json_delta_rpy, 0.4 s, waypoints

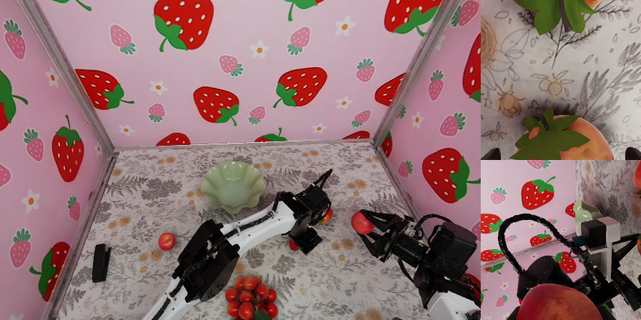R 261 -278 198, 77 60 -20, -33 12 -94, 52. L 310 -145 30, 17 -22 -96, -82 -57 -2, 89. Camera -48 43 804, 67 -2 -75, -4 -100 -2

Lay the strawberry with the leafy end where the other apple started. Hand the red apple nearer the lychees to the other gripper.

{"right": {"position": {"x": 1.3, "y": -0.6, "z": 3.0}, "rotation": {"roll": -1.0, "pitch": -1.5, "yaw": 0.0}, "grip": 0.43}, "left": {"position": {"x": -1.4, "y": -14.9, "z": -2.4}, "rotation": {"roll": -2.4, "pitch": -0.8, "yaw": -1.1}, "grip": 0.94}}
